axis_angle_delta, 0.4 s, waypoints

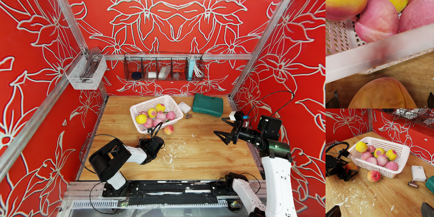R 212 -210 327, 60 74 -31, 78 -63 0, 88. L 299 157 40, 84 13 -53, 10 -99 -8, 96. Camera -132 74 869, 65 -1 -76, -1 -100 0

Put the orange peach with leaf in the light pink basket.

right position: 0.0 0.0 0.0; rotation: 0.80 -0.25 0.54 0.1; gripper: 8.8
left position: -0.3 -0.1 -0.9; rotation: 0.12 0.70 -0.70 2.4; gripper: 9.7
